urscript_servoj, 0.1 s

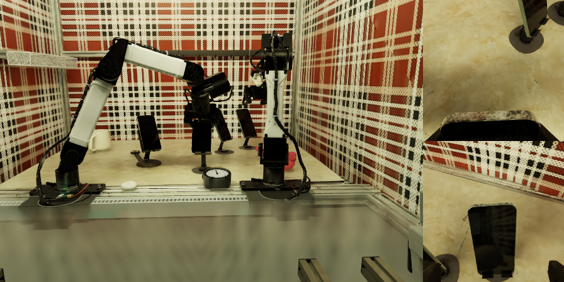R joints -12 99 80 -21 -29 -19, 489 -323 212, 75 33 -57, 38 -92 -4, 89. L joints -72 116 100 -53 -42 -59, 256 -93 154, 71 -2 -70, -6 -100 -3, 71. Camera -896 -86 338, 98 -4 -21, -4 -100 -1
servoj([-0.2055, 1.7248, 1.3995, -0.3623, -0.5023, -0.3320]) # right
rq_move(2) # right
servoj([-1.2491, 2.0225, 1.7410, -0.9269, -0.7363, -1.0250]) # left
rq_move(52) # left

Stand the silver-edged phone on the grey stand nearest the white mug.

rq_move(1) # right
servoj([-1.2559, 2.0123, 1.7231, -0.9029, -0.7318, -1.0370]) # left
rq_move(97) # left
